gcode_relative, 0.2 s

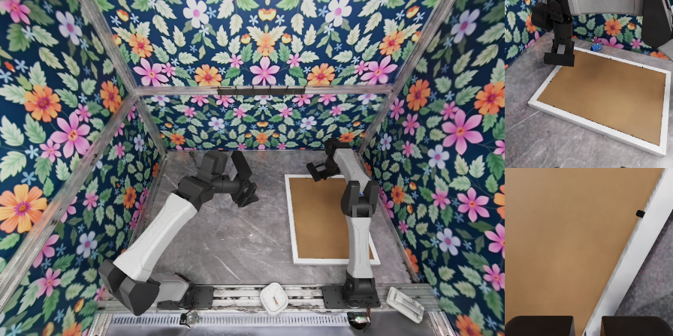R 531 -351 47, 12 -1 -99, 93 34 11, 0. L 275 53 293, 30 -82 -49, -93 -36 2, 58. Camera -103 47 903, 63 1 -78, 0 -100 -1

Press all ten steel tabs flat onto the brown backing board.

T1 G91 G1 X0.0 Y0.4 Z0.2
T2 G91 G1 X0.0 Y0.0 Z0.0 A0.0 B0.0 C0.0 S58.1
